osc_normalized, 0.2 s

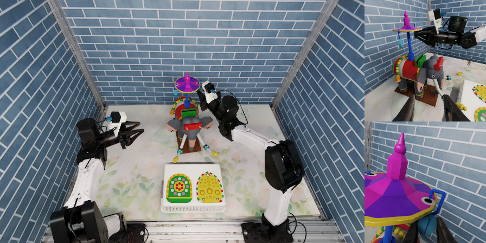R 533 -36 331, 84 52 14, 48 -83 28, 23. L 327 227 303, 49 -87 -6, -87 -49 0, 39. Camera -123 63 882, 64 -2 -77, -1 -100 1

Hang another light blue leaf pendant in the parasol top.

[0.000, 0.006, -0.026, -0.014, 0.008, -0.002, 0.61, 0.000, 0.000, 0.000, 0.000, 0.000, 0.000, 0.15]
